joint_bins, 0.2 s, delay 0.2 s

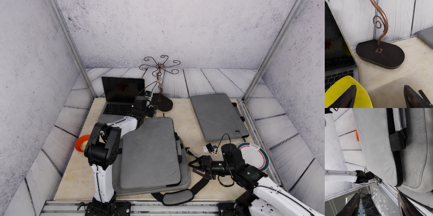R joints 32 45 22 -15 -41 66, 151 -84 153, 18 87 -46, -11 -44 -89, 53. L joints -18 114 74 11 1 0, 539 133 144, 84 -28 -47, -32 -95 0, 67. Camera -128 63 876, 66 0 -75, 0 -100 1

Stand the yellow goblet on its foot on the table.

128 128 128 128 128 128 149 127 142 143 132 127 128 191
